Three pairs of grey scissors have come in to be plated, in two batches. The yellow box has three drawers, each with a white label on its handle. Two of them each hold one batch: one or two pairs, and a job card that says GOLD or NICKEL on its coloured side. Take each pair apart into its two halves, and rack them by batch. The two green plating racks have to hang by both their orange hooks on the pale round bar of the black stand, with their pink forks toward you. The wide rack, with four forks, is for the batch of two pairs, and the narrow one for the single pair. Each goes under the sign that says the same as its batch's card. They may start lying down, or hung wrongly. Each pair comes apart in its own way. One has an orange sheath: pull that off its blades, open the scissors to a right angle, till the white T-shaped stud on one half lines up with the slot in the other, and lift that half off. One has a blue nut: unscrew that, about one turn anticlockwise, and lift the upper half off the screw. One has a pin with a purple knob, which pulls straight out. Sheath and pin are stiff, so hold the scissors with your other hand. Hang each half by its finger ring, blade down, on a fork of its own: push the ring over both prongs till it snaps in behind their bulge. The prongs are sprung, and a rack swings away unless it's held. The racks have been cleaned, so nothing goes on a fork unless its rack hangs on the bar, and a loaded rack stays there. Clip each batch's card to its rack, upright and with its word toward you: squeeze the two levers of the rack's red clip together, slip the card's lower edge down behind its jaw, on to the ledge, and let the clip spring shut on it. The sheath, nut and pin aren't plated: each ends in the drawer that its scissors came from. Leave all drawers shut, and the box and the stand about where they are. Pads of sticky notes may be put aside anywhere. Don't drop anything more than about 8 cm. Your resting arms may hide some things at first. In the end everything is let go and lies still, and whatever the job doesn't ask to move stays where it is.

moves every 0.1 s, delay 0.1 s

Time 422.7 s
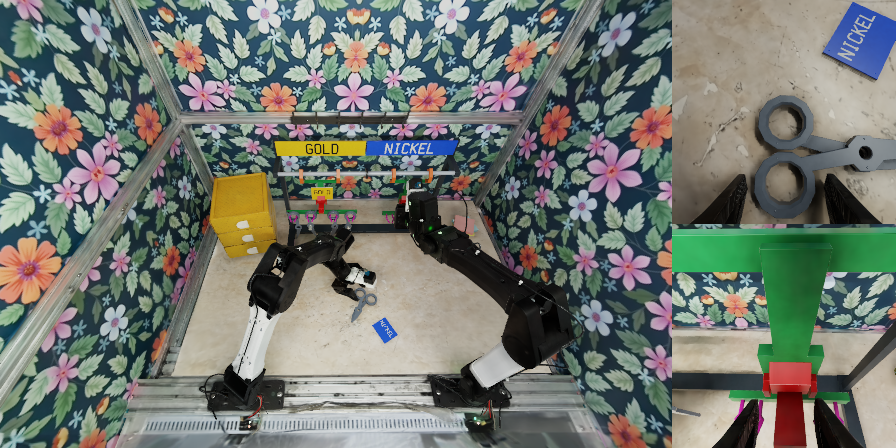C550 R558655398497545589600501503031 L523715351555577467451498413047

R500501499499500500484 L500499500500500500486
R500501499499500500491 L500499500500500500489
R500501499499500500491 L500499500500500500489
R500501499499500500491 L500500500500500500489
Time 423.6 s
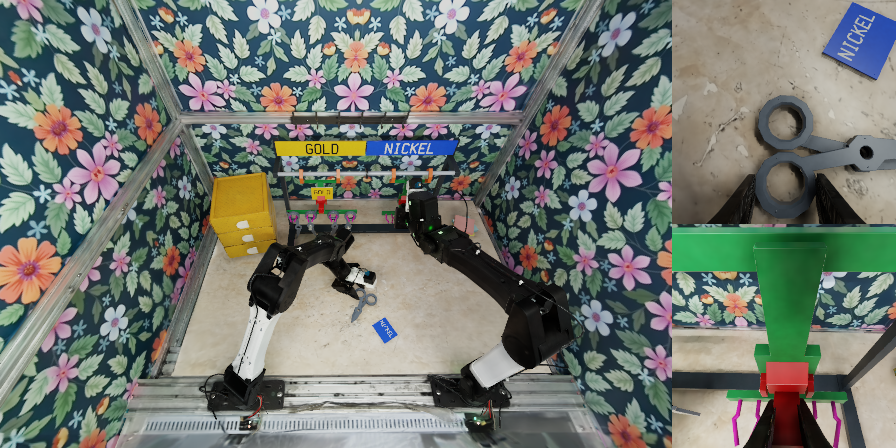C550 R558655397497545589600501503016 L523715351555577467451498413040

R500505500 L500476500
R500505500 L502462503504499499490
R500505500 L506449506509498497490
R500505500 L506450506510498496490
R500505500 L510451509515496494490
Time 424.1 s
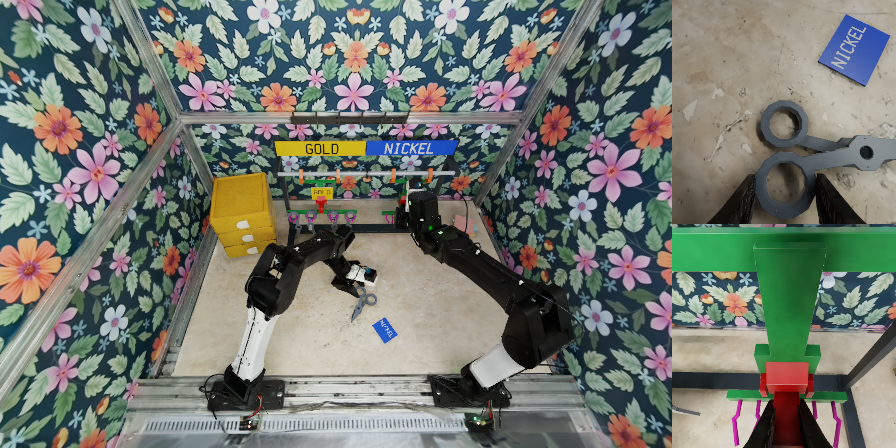C550 R558655397497545589600501503016 L523708351554578469451500413040

R500505500 L512457512519495494490
R500505500 L514462513523493493490
R500505499 L516464515526493492490
R500505499 L517465518527492491490
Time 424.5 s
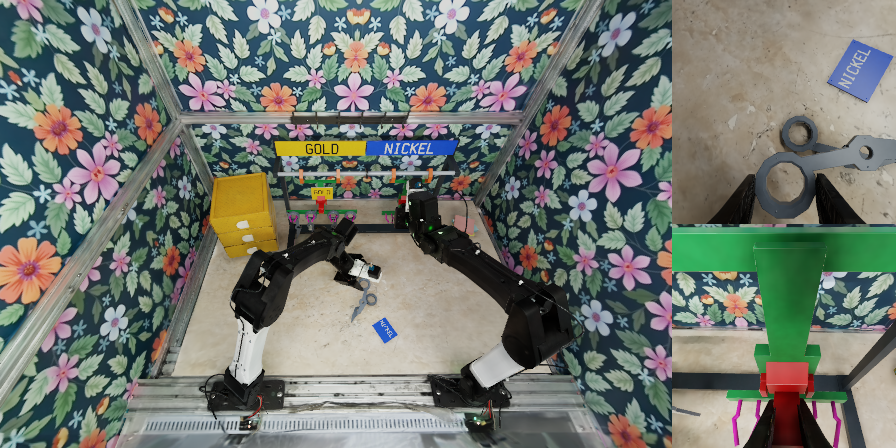C550 R558655398497545589600501503016 L525698351558580483454515413040

R500504499 L518466522529491490490
R500504499 L519466523529491490490
R501504498 L519466523530491489490
R501504498 L520464524531491489490
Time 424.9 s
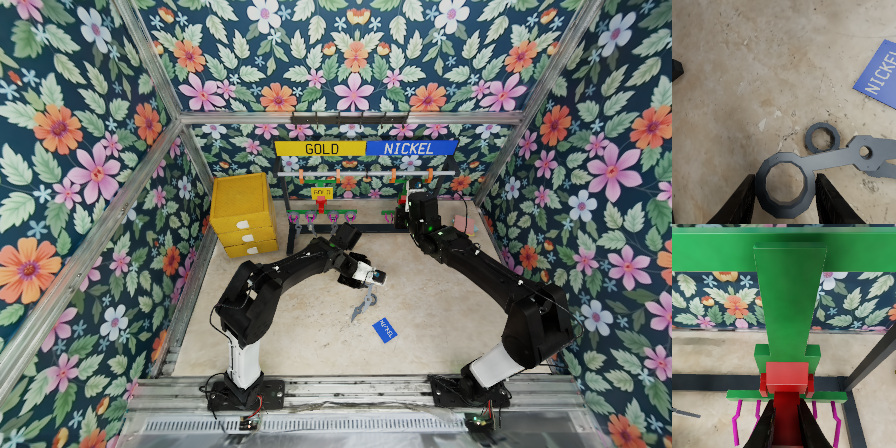C550 R557655398497544590600501503016 L529693352562579504459536416040

R501504499 L519464525532491488490
R500504498 L519462526532490487490
R500504498 L519461527532490487490
R501504498 L519459528533490486490
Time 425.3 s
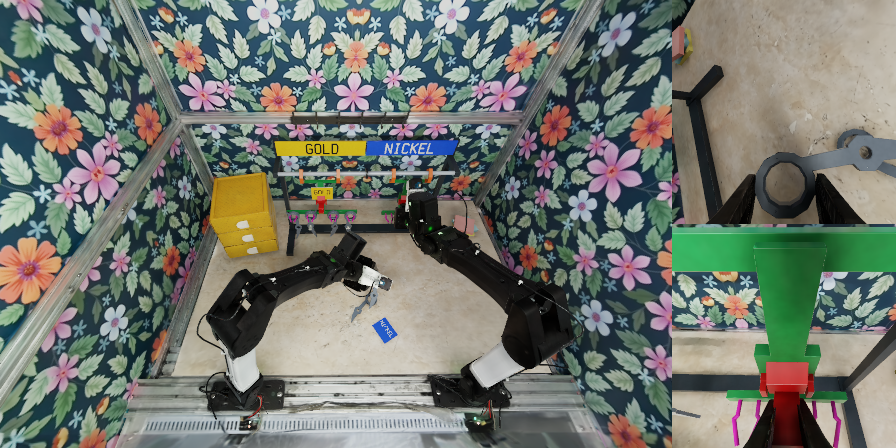C550 R557655398497544590600501503016 L533691355564572525465557425040

R501504499 L520457528534490486490
R501504499 L519455529534491485490
R500504499 L518452529535491485490
R501504499 L517451531535491484490
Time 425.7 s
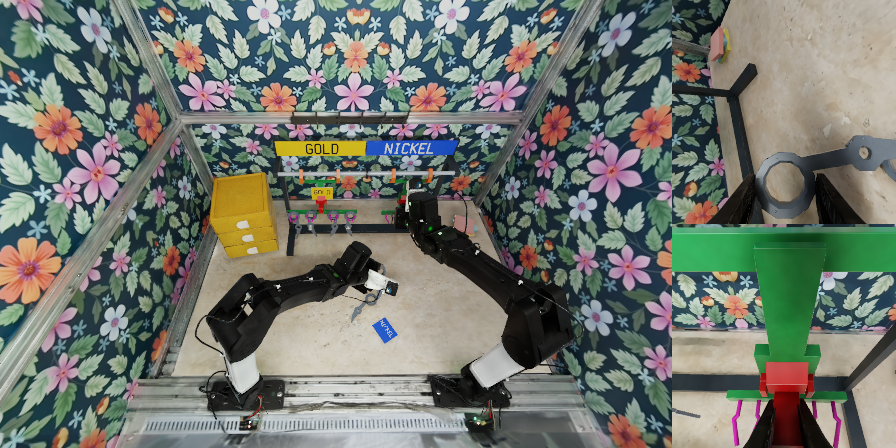C550 R558655398497544590600501503016 L538689358566560545473575440039

R501504499 L517455531534491485490
R501504499 L517459532534491486490
R500503499 L515463532533491487490
R501504499 L513462532533491487490
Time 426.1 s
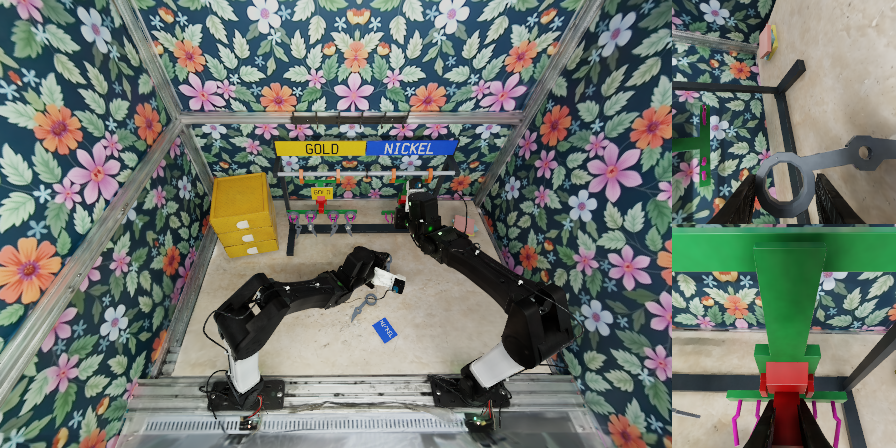C550 R558655398497544590600501503016 L543683365567540562482590461039

R500503499 L513457533533491486490
R500503499 L510455534530492486490
R500503499 L509453533526493487490
R501503499 L507450531523494487490
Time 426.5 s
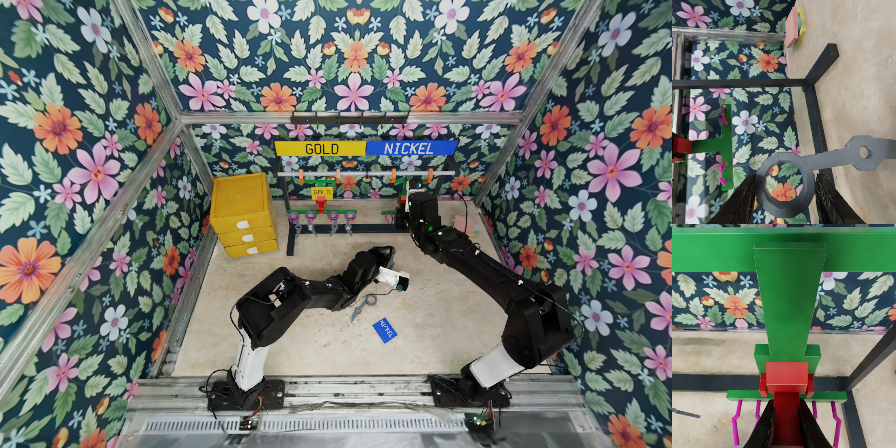C550 R558655398497544590600501503016 L547683373565523572486597481039

R500503499 L504453524519496488490
R500503499 L499461523514496489490
R500502499 L495470521510496491490
R501502499 L496474521508497492490
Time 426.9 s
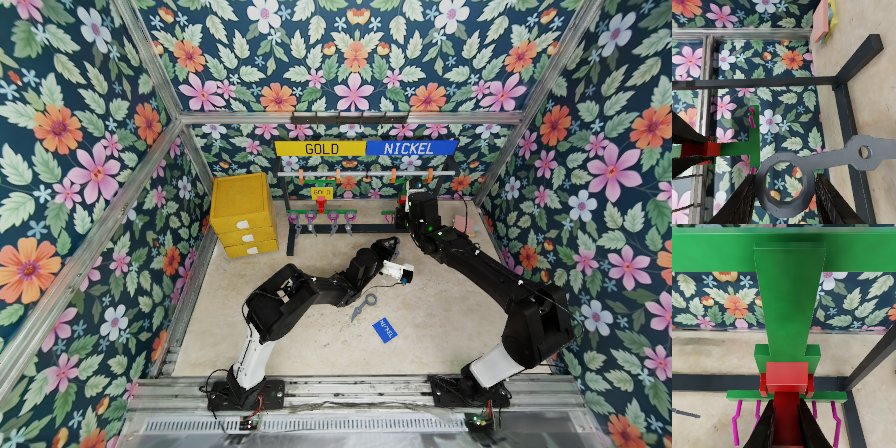C550 R558655398497544590600501503016 L549677378565512575491599492039

R501502499 L497475519507497493490
R500502499 L498476518507498493490
R500502499 L498477516507499493490
R500502499 L498480516506499494490
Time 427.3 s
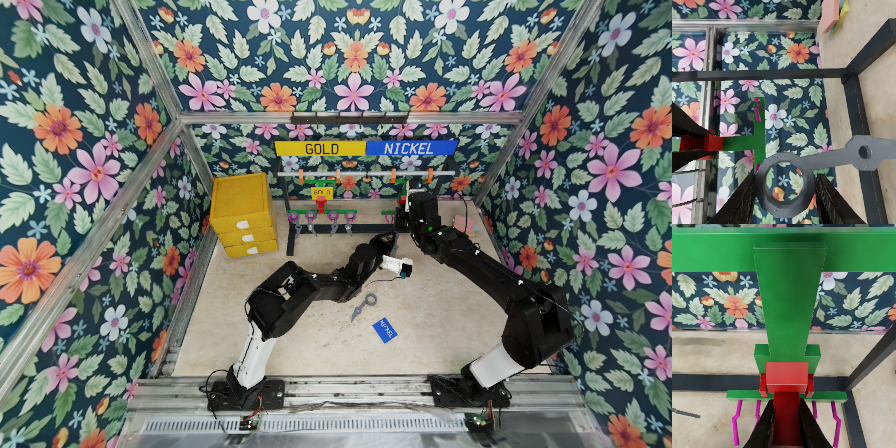C550 R558655398497544590600501503016 L549676382564509577493600494039

R500502499 L498481513506499494490
R500502499 L499480510506499494490
R500502499 L500480508506499494490
R501502499 L500480507506499494490
